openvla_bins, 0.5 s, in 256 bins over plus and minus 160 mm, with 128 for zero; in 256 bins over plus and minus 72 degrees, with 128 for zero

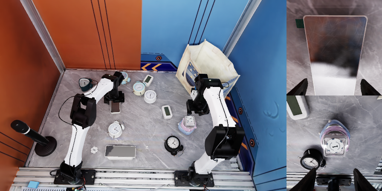R 273 98 894, -2 58 81, 100 2 2, 58. L -185 47 1098, -5 53 85, 99 -5 10, 80. Camera 964, 3 -57 -82

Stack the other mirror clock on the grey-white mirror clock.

128 128 128 128 128 128 160 124 150 140 124 127 129 216
